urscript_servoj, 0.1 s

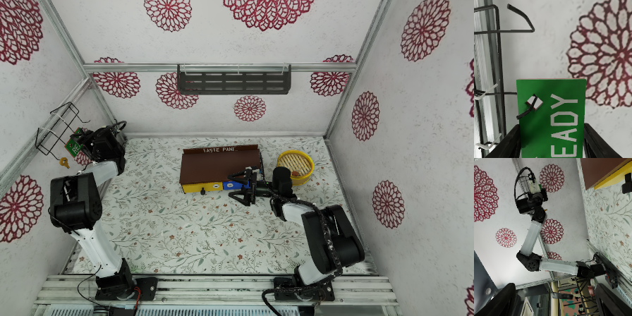R joints 15 90 35 48 -66 101, 291 -59 219, 13 99 -4, -26 0 -97, 78. L joints 12 113 74 39 -62 92, 464 549 269, 29 96 0, -3 0 -100, 60. Camera -139 -87 894, 64 1 -77, 0 -100 -1
servoj([0.2692, 1.5627, 0.6128, 0.8434, -1.1575, 1.7656]) # right
rq_move(42) # right
servoj([0.2012, 1.9685, 1.2920, 0.6765, -1.0874, 1.6069]) # left
rq_move(89) # left

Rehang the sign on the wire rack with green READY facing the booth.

rq_move(38) # right
servoj([0.1990, 1.9704, 1.2911, 0.6732, -1.0866, 1.6134]) # left
rq_move(117) # left
